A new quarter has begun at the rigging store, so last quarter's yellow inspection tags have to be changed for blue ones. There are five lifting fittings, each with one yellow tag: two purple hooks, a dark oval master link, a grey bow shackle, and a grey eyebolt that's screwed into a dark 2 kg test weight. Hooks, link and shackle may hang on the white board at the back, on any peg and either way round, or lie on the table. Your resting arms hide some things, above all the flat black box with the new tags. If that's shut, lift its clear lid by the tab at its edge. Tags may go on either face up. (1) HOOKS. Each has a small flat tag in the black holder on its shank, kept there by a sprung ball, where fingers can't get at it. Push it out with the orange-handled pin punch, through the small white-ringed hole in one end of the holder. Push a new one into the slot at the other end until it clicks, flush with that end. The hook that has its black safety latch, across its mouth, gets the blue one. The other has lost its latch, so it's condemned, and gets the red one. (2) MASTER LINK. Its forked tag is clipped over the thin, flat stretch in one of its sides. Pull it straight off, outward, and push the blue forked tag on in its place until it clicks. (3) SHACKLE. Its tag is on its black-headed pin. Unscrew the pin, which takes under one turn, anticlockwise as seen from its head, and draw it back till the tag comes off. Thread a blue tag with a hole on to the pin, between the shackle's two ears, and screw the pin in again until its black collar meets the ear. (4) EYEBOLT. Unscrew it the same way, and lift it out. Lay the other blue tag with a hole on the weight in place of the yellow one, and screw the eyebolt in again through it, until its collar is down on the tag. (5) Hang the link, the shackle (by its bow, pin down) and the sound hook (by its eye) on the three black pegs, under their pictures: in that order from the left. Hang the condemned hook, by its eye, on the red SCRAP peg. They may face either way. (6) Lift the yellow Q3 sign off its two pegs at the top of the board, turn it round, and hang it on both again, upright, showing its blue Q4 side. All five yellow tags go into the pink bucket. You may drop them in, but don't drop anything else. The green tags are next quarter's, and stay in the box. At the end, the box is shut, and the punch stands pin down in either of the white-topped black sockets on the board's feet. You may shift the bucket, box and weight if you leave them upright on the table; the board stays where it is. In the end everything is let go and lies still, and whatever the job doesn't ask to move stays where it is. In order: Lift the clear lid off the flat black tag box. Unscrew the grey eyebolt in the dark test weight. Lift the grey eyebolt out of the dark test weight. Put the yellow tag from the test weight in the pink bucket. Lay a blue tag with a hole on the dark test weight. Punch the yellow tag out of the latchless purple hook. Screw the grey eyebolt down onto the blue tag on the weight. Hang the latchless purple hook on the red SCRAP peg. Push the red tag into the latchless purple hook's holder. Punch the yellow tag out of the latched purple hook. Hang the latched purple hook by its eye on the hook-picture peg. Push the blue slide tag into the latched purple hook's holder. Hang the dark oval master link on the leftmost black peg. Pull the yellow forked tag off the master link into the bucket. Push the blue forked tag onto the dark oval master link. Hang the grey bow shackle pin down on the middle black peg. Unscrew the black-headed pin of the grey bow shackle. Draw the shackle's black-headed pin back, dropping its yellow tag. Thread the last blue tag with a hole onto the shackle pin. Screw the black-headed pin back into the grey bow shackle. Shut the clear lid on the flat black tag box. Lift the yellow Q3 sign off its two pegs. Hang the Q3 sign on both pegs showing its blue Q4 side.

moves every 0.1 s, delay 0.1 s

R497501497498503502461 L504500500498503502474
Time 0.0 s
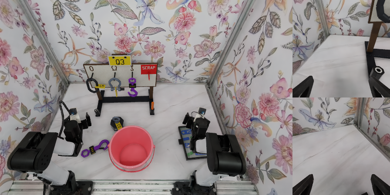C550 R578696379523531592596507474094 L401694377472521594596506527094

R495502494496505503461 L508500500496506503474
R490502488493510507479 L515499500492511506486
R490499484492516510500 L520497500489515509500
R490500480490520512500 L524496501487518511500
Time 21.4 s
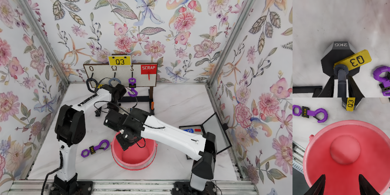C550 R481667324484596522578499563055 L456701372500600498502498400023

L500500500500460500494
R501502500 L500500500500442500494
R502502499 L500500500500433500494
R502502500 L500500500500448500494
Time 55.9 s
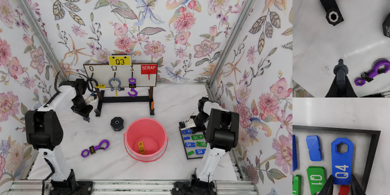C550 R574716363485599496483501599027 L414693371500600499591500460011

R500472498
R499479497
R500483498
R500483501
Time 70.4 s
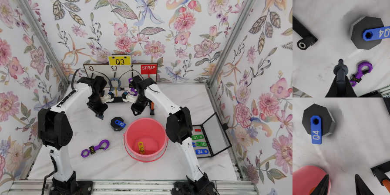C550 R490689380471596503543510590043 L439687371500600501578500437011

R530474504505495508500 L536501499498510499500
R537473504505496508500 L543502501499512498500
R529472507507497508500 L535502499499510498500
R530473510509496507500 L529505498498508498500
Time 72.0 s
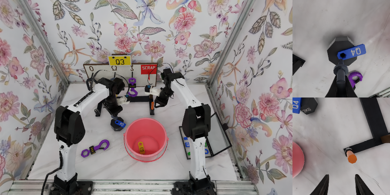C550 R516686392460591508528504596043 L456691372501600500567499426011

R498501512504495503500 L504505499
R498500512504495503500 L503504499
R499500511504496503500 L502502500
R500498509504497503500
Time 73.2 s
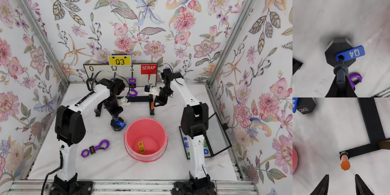C550 R515688396458590509523501597043 L457692372501600498566498425011

hold
hold
hold
hold
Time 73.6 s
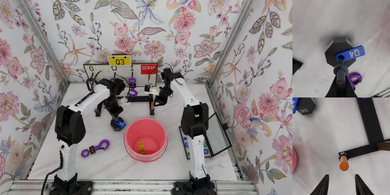C550 R515688396457590510523501597043 L457692372501600498566498425011

hold
R500499499
R500498499
R500497499
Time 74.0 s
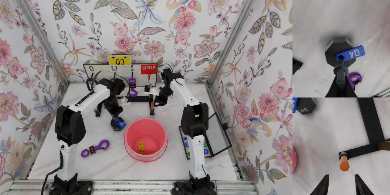C550 R515688396457590509523501597043 L457692372502600498566498425011

R500497499
R500497500
R500497500
R500497500
R500497500
R500497500
R500497500
R500497500
R500497500 L500503500500507500500
R500498500 L501505500500515500500
R500498500 L501508500500522500500
R500498500 L501510500500525500500
L500512500500527500500
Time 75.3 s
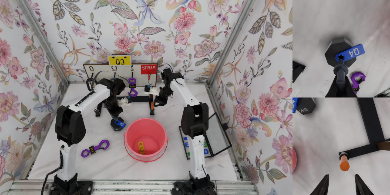C550 R515688396457590509523501597043 L457693372502600498554498416011

L500514499500527501500
L499514499500528501500
L500514499500528500500
L499514500500513500500
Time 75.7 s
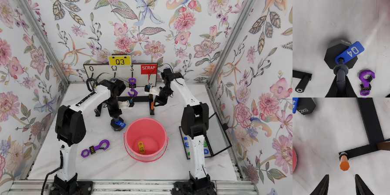C550 R515688396457590509523501597043 L457695372501600498531497405011

L499514500500498500500
L499513500500486500500
L499513500500479500500
L500514500500475500500
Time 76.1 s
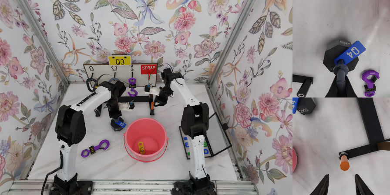C550 R515688396457590509523501597043 L456697372500600498534498406011

L501514500500473499500
L501513501500472499500
L501512500500471499500
L501510500500478499500
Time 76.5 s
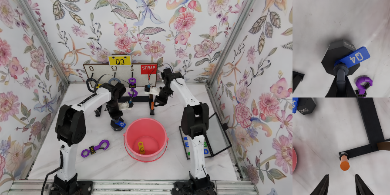C550 R515688396457590509523501597043 L456700372500600498555498417011

L501508500500485499500
L501506500500492499500
L501506500500495499500
L501506500500497499500
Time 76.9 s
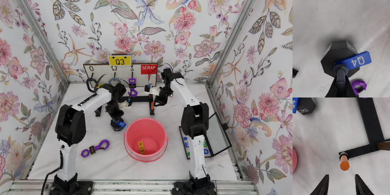C550 R515688396457590509523501597043 L457701372501600498564498423011

L501506500
L501504500
L501503500
L500503499
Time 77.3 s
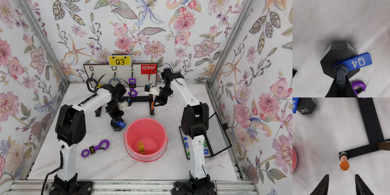C550 R515688396457590509523501597043 L457701372501600498565498424011

R497504501 L500503499500522500500
R493508502 L500503499500545500500
R489516505 L500504499501564500500
R486524508 L500504499501575499500
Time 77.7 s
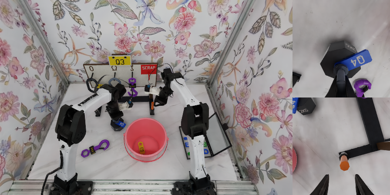C550 R515688396457590510523500597043 L456701372501600498542498409011

R486529508 L500504499501580499500
R488534506 L500504499501583499500
R492536504496500498500 L500503499501561499500
R495536503496500498500 L500503499500539499500
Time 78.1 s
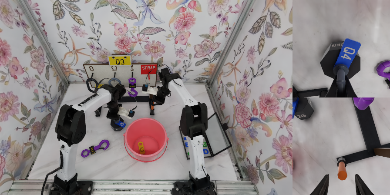C550 R511689398456589513523497597043 L455702372500600497472497404011

R497532502496500498500 L501503499500521499500
R498529501496500498500 L501503500500512499500
R498527500496500498500 L501503500500508499500
R498527499495500498500 L501503500500505499500
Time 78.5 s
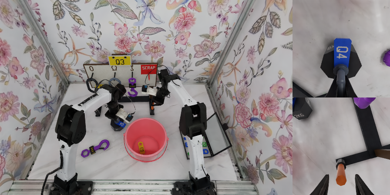C550 R511690398456589513523497597043 L455702372500600497457497410011

R498527499495500498460 L501503500500503499500
R499525499495500498460 L501503500
R500517499497500499478 L501503500
R500515499497500499484 L501503500
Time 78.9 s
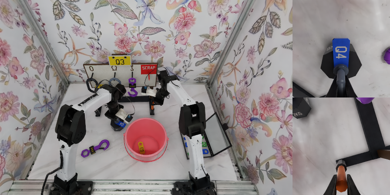C550 R510693398456589512523499597017 L455702372500600497455497411011

R500515499497500499484 L501503500
R500515499497500499484 L501503500
R500510499 L501503500
R500504499 L501503500
R500493499 L501503500
R500484499 L501503500
